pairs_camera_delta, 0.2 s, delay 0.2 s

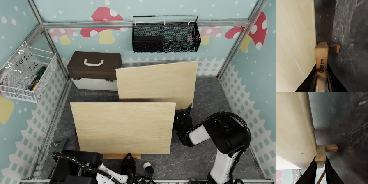R 152 136 959, -50 -34 80, 5 91 42, 21. L -44 328 804, 1 -44 90, 0 90 44, 21. Camera 880, 0 -64 -77

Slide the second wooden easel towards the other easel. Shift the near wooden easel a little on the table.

R: position x=-12 y=-1 z=+2 rotation rx=+0.0 ry=+2.5 rz=+3.0 grip=-11 | L: position x=-3 y=-2 z=-1 rotation rx=+0.4 ry=-1.1 rz=+0.1 grip=-11
